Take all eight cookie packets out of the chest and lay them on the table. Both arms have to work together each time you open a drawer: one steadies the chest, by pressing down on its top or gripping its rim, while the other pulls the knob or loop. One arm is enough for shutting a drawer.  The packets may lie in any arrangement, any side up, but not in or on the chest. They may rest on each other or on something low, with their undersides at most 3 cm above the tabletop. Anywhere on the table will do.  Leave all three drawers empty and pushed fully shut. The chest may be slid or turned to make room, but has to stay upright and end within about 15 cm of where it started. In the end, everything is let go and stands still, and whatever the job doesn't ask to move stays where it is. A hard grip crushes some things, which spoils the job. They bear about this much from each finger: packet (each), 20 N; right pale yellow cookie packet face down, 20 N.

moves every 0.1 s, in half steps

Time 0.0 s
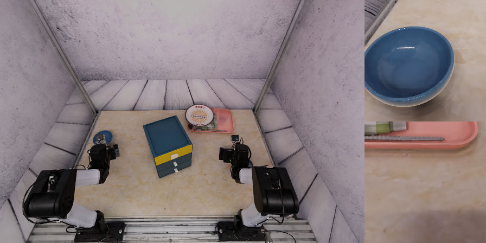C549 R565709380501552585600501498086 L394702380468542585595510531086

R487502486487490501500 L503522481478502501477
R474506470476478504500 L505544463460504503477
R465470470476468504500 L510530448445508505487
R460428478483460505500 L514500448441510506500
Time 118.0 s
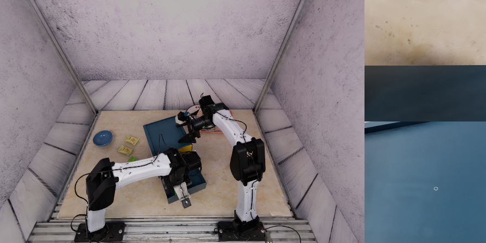C549 R494669376415552492488496599086 L494705322501600497408500462062

R531618497466510463500 L500502500500500500495
R531618497466512463500 L502502499500500500495
R531618497466512463500 L502502499500500500495
R531618497466510463500 L500502500500500500495
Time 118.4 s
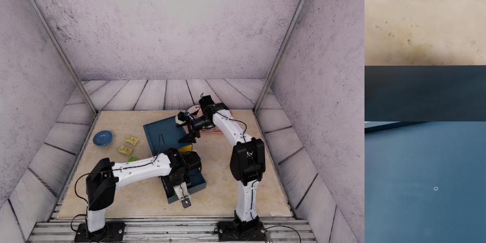C549 R494669376415552492488496599086 L494705322501600497408500462055

R531618497466512463500 L500502500500500500495
R531618497466512463500 L502502499500500500495
R531620497466512463500 L500502500500500500495
R531620497466510463500 L500502500500500500495
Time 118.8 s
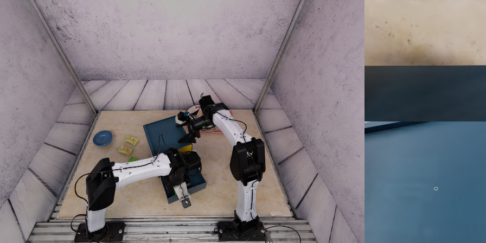C549 R494669376415552492488496599086 L494705322501600497408500462048

R531620497466510463500 L500502500500500500495
R531618497466512463500 L500502500500500500495
R531618497466510463500 L500502500500500500495
R531620497466512463500 L500500500500500500495
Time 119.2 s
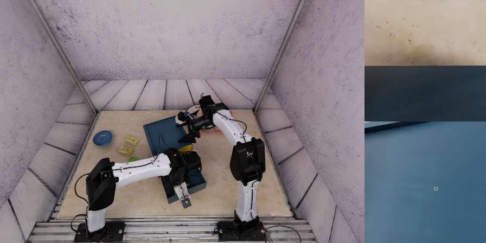C549 R494669376415552492488496599086 L494705322501600497408500462041

R531618497466512463500 L500500500500500500495
R531618497466512463500
R531620497466510463500
R531618497466512463500
R531618497466512463500 L494488511503496497500
R531618497466510463500 L490474522504492494500
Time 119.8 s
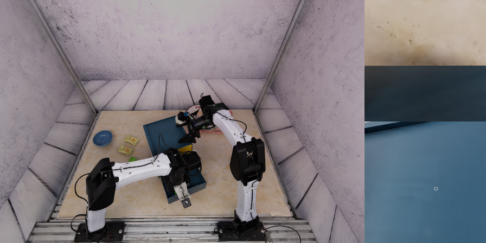C549 R494669376415552492488496599086 L494705322502600497408500461038

R531620497466512463500 L489430529512490482500
R531618497466512463500 L490388531519490470500
R531620497466512463500 L475348522528490459500
R531620497466512463500 L460328513532490453500
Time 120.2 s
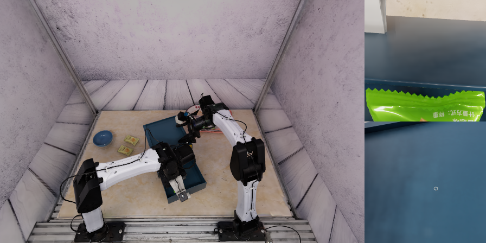C549 R494669376415552492488496599086 L491692326514599503411514458038

R531618497466512463500 L409374503526484469500
R531618497466510463500 L368430499520478485500
R531618497466510463500 L344474499514472498500
R531618497466510463500 L342486504513470501500
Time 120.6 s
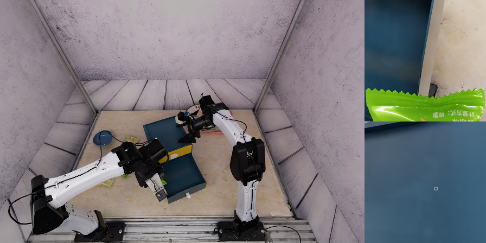C549 R494669376415552492488496599086 L469682324520597511417523448038

R531620497466512463500 L357490528520464496500
R531618497466512463500 L371498550527460492500
R531618497466512463500 L388534554527466492500
R531618497466510463500 L404560555529472492500
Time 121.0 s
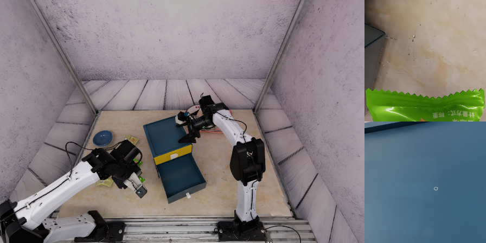C549 R494669376415552492488496599086 L445688327516597520431525432038

R531618497466512463500 L412582548527480492500
R531618497466510463500 L415586546530484493500
R531620497466510463500 L418588538523486497500
R531618497466512463500 L422590530515488500500
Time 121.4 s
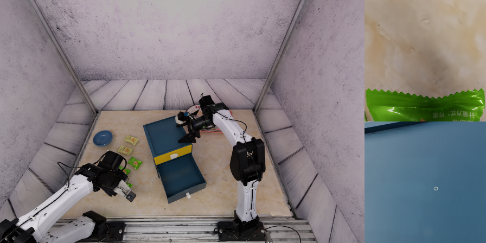C549 R494669376415552492488496599086 L427708327510597522442523422038

R531618497466512463500 L451576522495492504500
R531618497466510463500 L474564516477498508500
R531618497466510463500 L498542521475504507500
R531618497466512463500 L504528524478502505500
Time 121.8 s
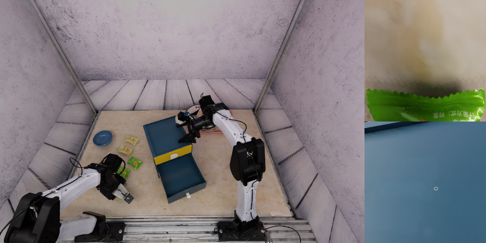C549 R494669376415552492488496599086 L421722324503600502443503418038

R531618497466512463500 L509504535496500500500
R531618497466512463500 L510496537502500499500
R531618497466512463500 L507494530504500498500
R531618497466510463500 L506494528502500499500
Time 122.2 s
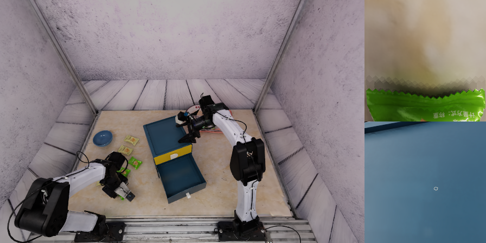C549 R494669376415552492488496599086 L421725325502600496443497418038

R531620497466512463500 L505492526
R531618497466512463500 L505488526508500499500
R531618497466510463500 L506486524510500498500
R531620497466512463500 L506486524510500498500
R531618497466512463500 L506488524510500498500
R531620497466512463500 L506486524510500498500
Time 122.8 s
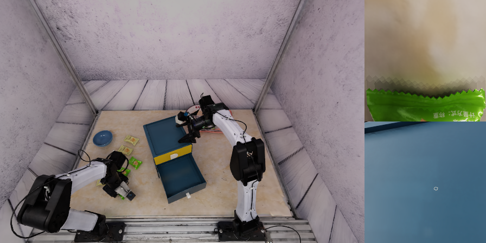C549 R494669376415552492488496599086 L421725326502600495443497418038

R531618497466512463500 L505488522510500498500
R531618497466510463500 L504488518508500499500
R531620497466512463500 L503492512
R531618497466512463500 L501494506
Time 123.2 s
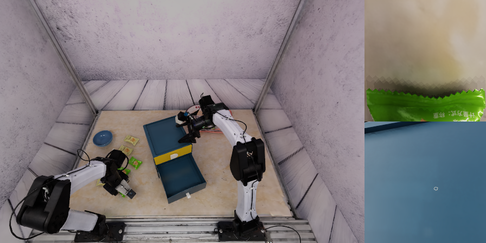C549 R494669376415552492488496599086 L422724329502600498443500418038

R531620497466512463500
R531620497466510463500
R531618497466510463500
R531618497466512463500
R531618497466512463500
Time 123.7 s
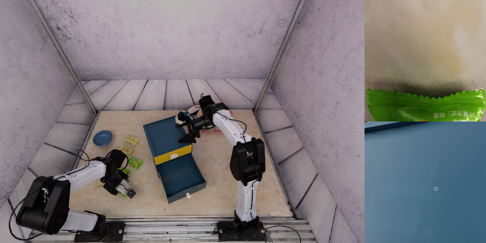C549 R494669376415552492488496599086 L422723329503600499443500418038

R531620497466510463500 L499498498502500499525
R531620497466512463500 L500496500504500498525
R531618497466512463500 L500490500508500499515
R531618497466512463500 L498488496510500498500
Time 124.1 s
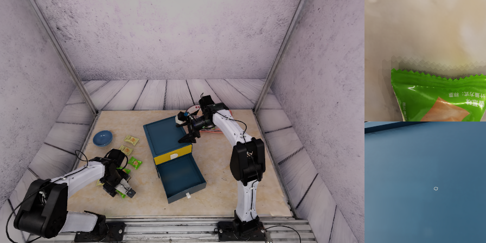C549 R494669376415552492488496599086 L422721330504600503443505418063

R531620497466510463500 L492470486523498498500
R531620497466510463500 L484456474534494498500
R531618497466512463500 L501428462536498506500
R531618497466512463500 L520410456529502516500
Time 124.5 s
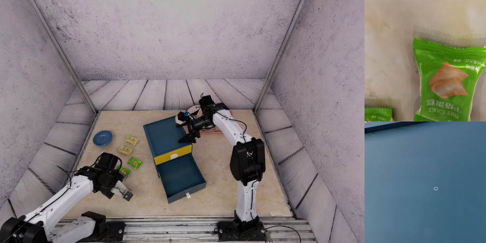C549 R494669376415552492488496599086 L423710328506597525442524422063

R531620497466510463500 L556406453509510525500
R531620497466510463500 L570398460498510529500
R531618497466512463500 L584394472496510530500
R531618497466512463500 L585400475497510532500
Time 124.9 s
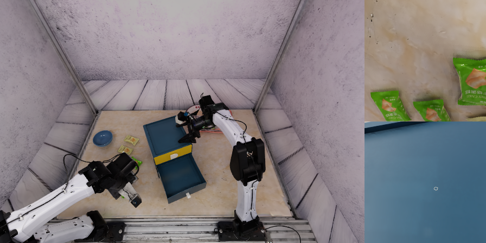C549 R494669376415552492488496599086 L441692323503596528427521435063

R531620497466512463500 L600420473497514532500
R531620497466510463500 L615432473500518530500
R531618497466512463500 L625464471500520535500
R531618497466512463500 L629486470499524538500
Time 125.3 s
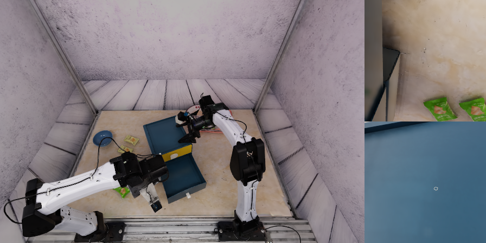C549 R494669376415552492488496599086 L466680318497596527415511449063

R531620497466512463500 L631500475508520538500
R531618497466512463500 L635502480516520537500
R531618497466510463500 L641506468538514522500
R531620497466510463500 L643510457554510509500
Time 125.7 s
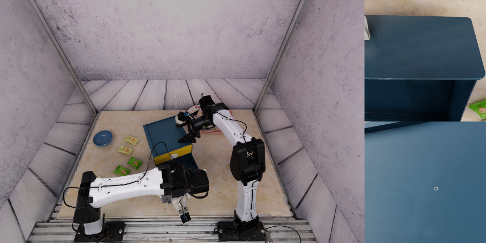C549 R494669376415552492488496599086 L493680312491593536407505463063

R531618497466512463500 L613546459551504511500
R531618497466512463500 L589578474541498515500
R531620497466510463500 L542590516529490520500
R531620497466512463500 L508582547519486524500
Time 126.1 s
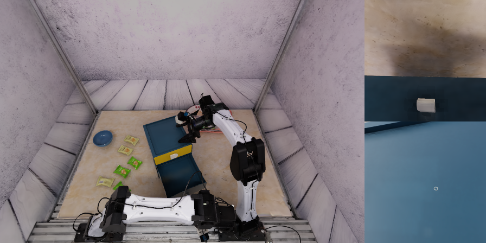C549 R494669376415552492488496599086 L508691304487586550406505467063

R531618497466512463500 L494546560514490518500
R531618497466512463500 L492522567511494510500
R531618497466512463500 L490514585511498504500
R531620497466512463500 L485514600510504502500
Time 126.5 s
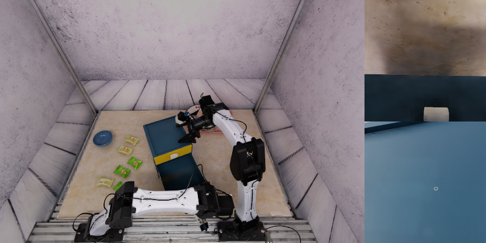C549 R494669376415552492488496599086 L507694312482584551407503462063

R531618497466510463500 L471512618510506502500
R531620497466510463500 L461496631509506500500
R531618497466512463500 L458482637511506500500
R531618497466512463500 L453480637512506501500
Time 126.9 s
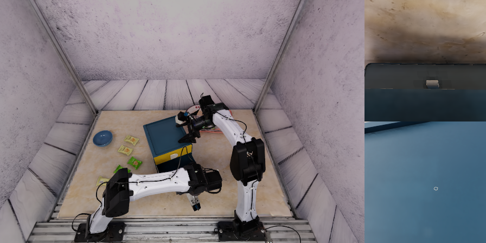C549 R494669376415552492488496599086 L500696332480585549408501461063

R531620497466510463500 L453486621511506504500
R531618497466510463500 L454490608511504506500
R531618497466512463500 L461492581510504507500
R531618497466512463500 L468492560510504507500
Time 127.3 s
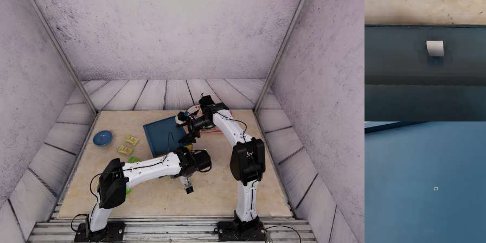C549 R494669376415552492488496599086 L493696347480585550408501461063

R531620497466512463500 L473492543508502508500
R531620497466510463500 L473492534508502508500
R531618497466512463500 L477492528508500508500
R531618497466512463500 L480492520509500505500
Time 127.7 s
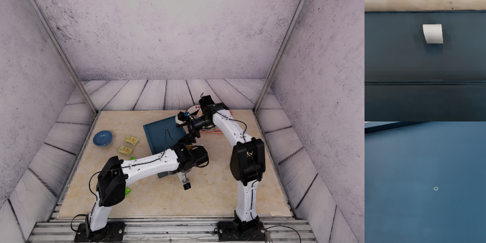C549 R494669376415552492488496599086 L492696351480584550407500462063

R531618497466510463500 L485492515509500505500
R531618497466510463500 L484492514509498505500
R531618497466512463500 L485492515509498505500
R531618497466510463500 L485492515509498505500
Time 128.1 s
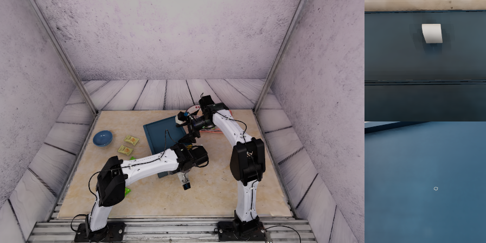C549 R494669376415552492488496599086 L491696351480584550407500463063

R531620497466512463500 L486492513509498505500
R531618497466512463500 L486492513508498503500
R531618497466510463500 L486492513508496503500
R531618497466510463500 L488492512507496506500
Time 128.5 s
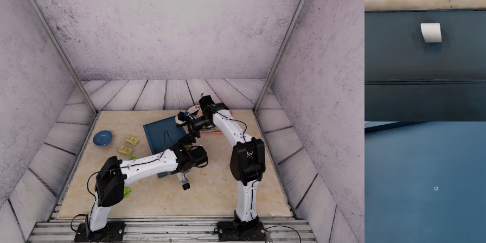C549 R494669376415552492488496599086 L491696351480584550407500463063

R531618497466510463500 L495492498506496504495
R531618497466510463500 L501492482508494503495
R531618497466510463500 L517508473510494498495
R531618497466510463500 L532524464508496494495
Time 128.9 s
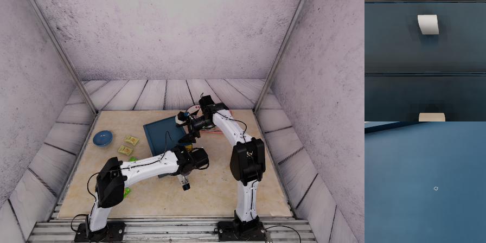C549 R494669376415552492488496599086 L491695351477580555408501461057

R531620497466510463500 L537562466504498489495
R531618497466510463500 L542594471501502488495
R531618497466510463500 L535616471496504491495
R531618497466510463500 L533624475492506492500
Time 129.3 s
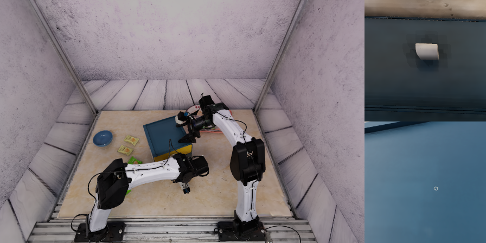C549 R494669376415552492488496599086 L490703350477576560408504460050

R531618497466510463500 L526610484489506496500
R531618497466510463500 L516598493485506500500
R531620497466512463500 L511576495483506501500
R531618497466510463500 L501564497481504502500
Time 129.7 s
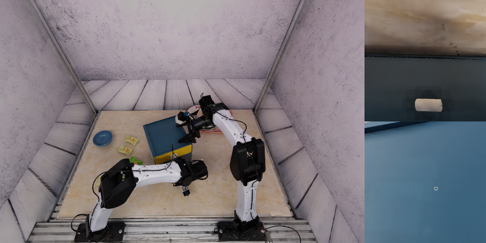C549 R494669376415552492488496599086 L490710351477576561408503461050

R531620497466510463500 L498558496483502501500
R531620497466510463500 L499554494484500503500
R531618497466510463500 L499550494486500502500
R531618497466510463500 L499548494486500502500
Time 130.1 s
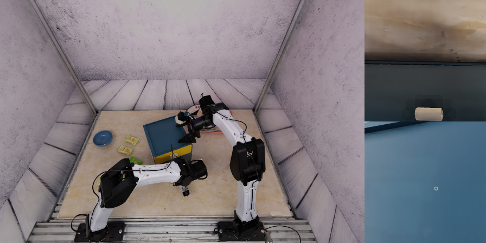C549 R494669376415552492488496599086 L490712351478577560407503462050

R531618497466510463500 L499548494486500502500
R531618497466510463500 L499548494486500502500
R531620497466510463500 L499544492488500503500
R531618497466510463500 L499536492490498502500
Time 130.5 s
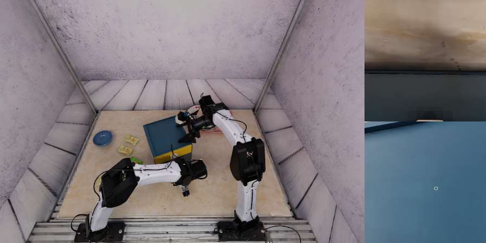C549 R494669376415552492488496599086 L491713351478578558407502463050

R531618497466510463500 L497534493490498502500
R531618497466510463500 L499530492492500501500
R531618497467510464500 L499516494
R531618497467510464500 L502506495
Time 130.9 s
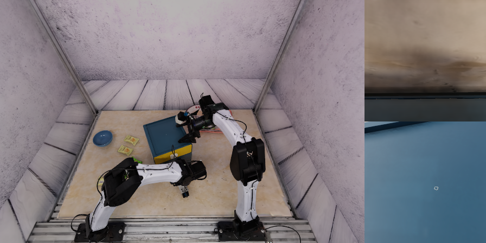C549 R494669376415552492488496599086 L490717350477580556408499462050

R531620497466510463500 L505502496
R531620497467510464500 L505500496
R531620497467510464500 L505500496500500500494
R531618497466510463500 L503500497498500501494
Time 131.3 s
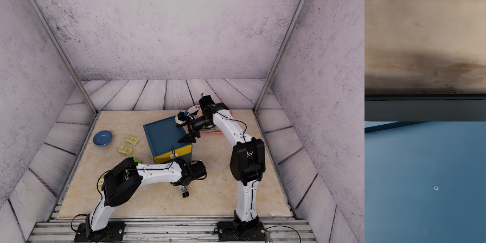C549 R494669376415552492488496599086 L490718350477580556408499462046

R531618497467510464500 L503500497498500501489
R531618497467510464500 L503496497500500500489
R531618497466510463500 L505494498499500498489
R531618497467510464500 L505494498500500500489
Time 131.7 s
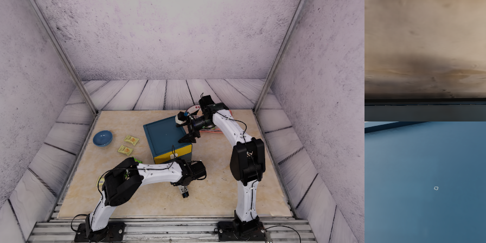C549 R494669376415552492488496599086 L489718350476580555408499461030

R531618497467510464500 L505494498500502500489
R531618497467510464500 L505494498501502497489
R531620497466510463500 L504498498500502500489
R531618497467510464500 L503498497500502500490
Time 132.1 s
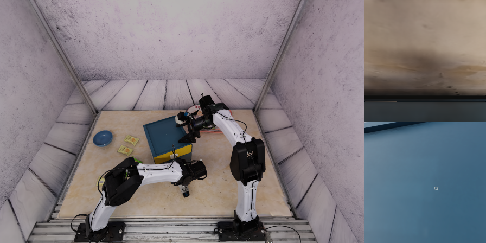C549 R494669376415552492488496599086 L490718351477580555408500461016

R531618497467510464500 L500498496498502501492
R531618497467510464500 L498498496499502503495
R531618497467510464500 L498498496499502503495
R531618497467510464500 L498498496499502503504
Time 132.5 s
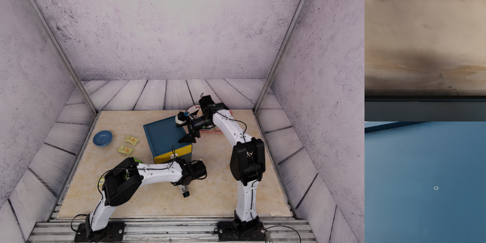C549 R494669376415552492488496599086 L490718351477580555408500461015

R531618497467510464500 L498498496
R531620497466510463500 L497498499
R531618497467510464500 L497498499
R531618497467510464500 L497498499
R531618497466510463500
R531618497467510464500 L497498499
R531618497467510464500
R531618497467510464500 L497498477499498503500
R531618497467510464500 L498498457498496505500
R531618497467510464500 L509498426498494505500
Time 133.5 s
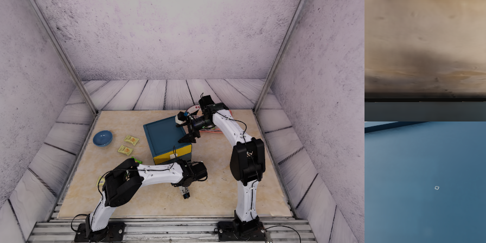C549 R494669376415552492488496599086 L491718347476580555408499461015

R531620497467510464500 L518498402499494507500
R532620499469510464500 L525498393499494507500
R532620499468510462500 L527498392501494506500
R532620499467510464500 L528498394500496504500
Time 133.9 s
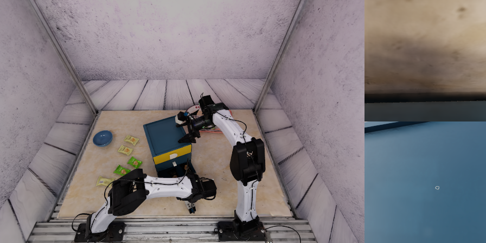C549 R494669376415552491488496599086 L497718331474580554408497460015

R532620499469510464500 L529498398
R531620497469510464500 L531500407
R532620499469510464500 L535500415503498501500
R532620499466510463500 L533502435503500497500
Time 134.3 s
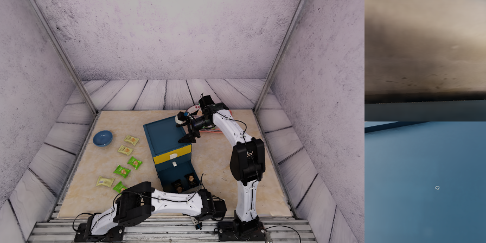C549 R494669376415552491488496599086 L503718316473580554408496460015

R531620497467510464500 L536504453504502494500
R532620499469510464500 L526504475503502492500
R531620497469510464500 L522504490503502492500
R531620497467510464500 L519504498503502492500
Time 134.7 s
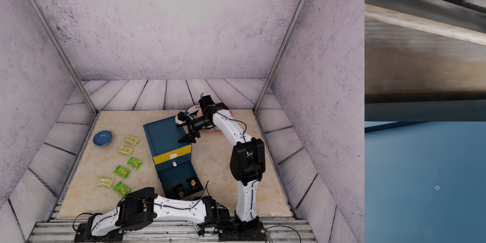C549 R494669376415552491488496599086 L505718312473580554408496460015

R532620499466510463500 L519504498503502492500
R531620497469510464500 L519504498503502492500
R532620499469510464500 L519504498503502492500
R532620499467510464500 L517504499503502492500
R531620497467510464500 L517504499503502492500
R531618497469510464500 L517504499503502492500
R532620499468510462500 L516504502503502492500
R532620499467510464500 L516504502501502493500
R532618499469510464500 L514504502502502495500
R532620499469510464500 L511502504
R531620497467510464500 L511502504
R531620497467510464500 L511502504
R532620499468510462500 L511502504
R532620499469510464500 L511502504
R531620497467510464500 L511502504
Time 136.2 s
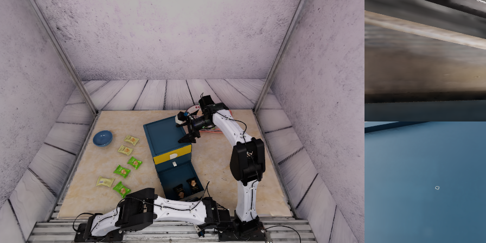C549 R494669376415552492488496599086 L505718311473580554408497460015

R531620497467510464500 L510502502500502496540
R531618497467510464500 L510502502500502496540
R531620497467510464500 L498502501498498501533
R531620497466510463500 L472502495494494511510
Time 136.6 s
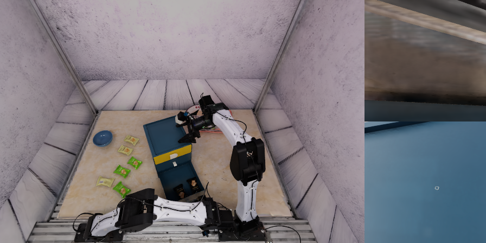C549 R494669376415552492488496599086 L511718312482580558407506464060

R531618497467510464500 L467504495495494513505
R531618497467510464500 L466504493495494513500
R531618497467510464500 L469504494494494511500
R531620497467510464500 L473504494494496511500
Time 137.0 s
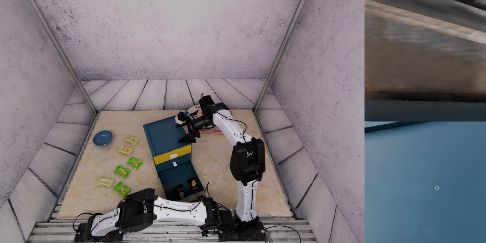C549 R494669376415552492488496599086 L509718312479580557407502463063

R531620497466510463500 L480504494494496507500
R531620497467510464500 L486504498498498505500
R531620497466510463500 L492494482494498501500
R531618497466510463500 L497484469489498496500
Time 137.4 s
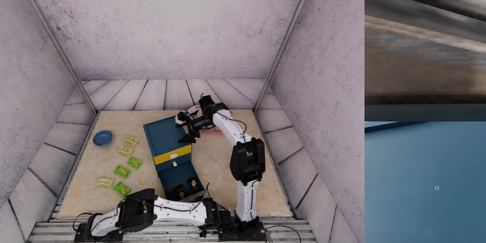C549 R494669376415552492488496599086 L507718310476580554408499461063

R531618497467510464500 L511452456477502482500
R531618497467510464500 L526420449467504464500
R531620497466510463500 L529374476454510441500
R531620497466510463500 L530340509447516419500
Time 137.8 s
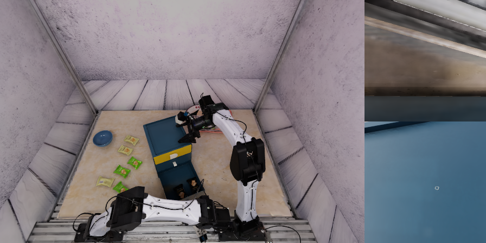C549 R494669376415552492488496599086 L506710305486591540408503461063

R531618497467510464500 L502356560450516417500
R531618497467510464500 L483390599457516423500
R531618497467510464500 L471434598467514440500
R531618497467510464500 L472460580475516454500
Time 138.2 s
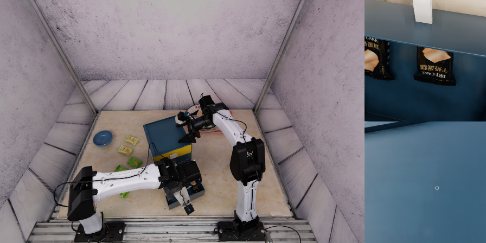C549 R494669376415552492488496599086 L494696322512597519413519454063

R531620497466510463500 L486466557486514464500
R531620497466510463500 L494462542496510471500
R531618497467510464500 L510460524502510475500
R531618497467510464500 L518462512506510478500
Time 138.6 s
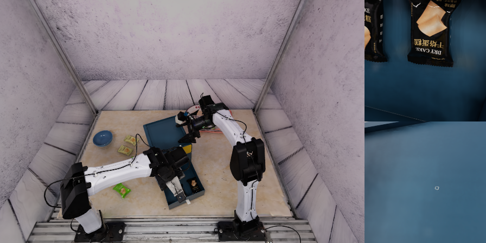C549 R494669376415552492488496599086 L489696328517598513414521453063

R531618497467510464500 L522466506507510482500
R531620497466510463500 L520466506507508482500
R531620497466510463500 L521466508507506482500
R531620497467510464500 L521466508507506482500
